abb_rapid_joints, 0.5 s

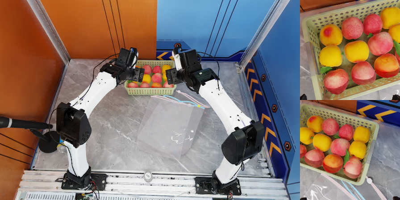R joints 24 103 99 -41 3 3, 454 -109 257, 67 24 -70, 35 -94 1, 84. L joints -24 115 105 -40 -5 -8, 493 96 202, 63 -19 -76, -26 -97 2, 84. Camera -99 -11 933, 51 3 -86, 3 -100 -1
T_ROB_R: MoveAbsJ [24.3,102.9,98.7,-41.2,2.9,2.6], vmax, fine, tool0;
T_ROB_R: g_MoveTo 84.2;
T_ROB_L: MoveAbsJ [-24.3,114.5,105.4,-40.5,-4.6,-8.5], vmax, fine, tool0;
T_ROB_L: g_MoveTo 83.7;

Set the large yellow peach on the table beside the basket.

T_ROB_R: g_MoveTo 83.7;
T_ROB_L: MoveAbsJ [-27.4,130.4,120.0,-45.1,-10.1,-17.5], vmax, fine, tool0;
T_ROB_L: g_MoveTo 83.0;
